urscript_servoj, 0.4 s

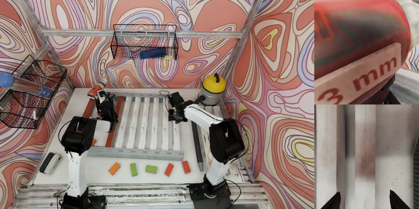R joints 19 101 73 -39 12 26, 394 -207 100, 42 -7 -90, -16 -99 0, 63. L joints -17 129 70 59 -48 5, 563 262 143, 86 51 -1, 51 -85 -10, 42. Camera -118 -16 872, 63 -8 -77, -12 -99 1
servoj([0.3348, 1.7565, 1.2681, -0.6854, 0.2039, 0.4459]) # right
rq_move(83) # right
servoj([-0.2984, 2.2573, 1.2209, 1.0294, -0.8347, 0.0923]) # left
rq_move(139) # left

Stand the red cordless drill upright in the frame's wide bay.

rq_move(85) # right
servoj([-0.2913, 2.2659, 1.2002, 1.0663, -0.8243, 0.1060]) # left
rq_move(255) # left
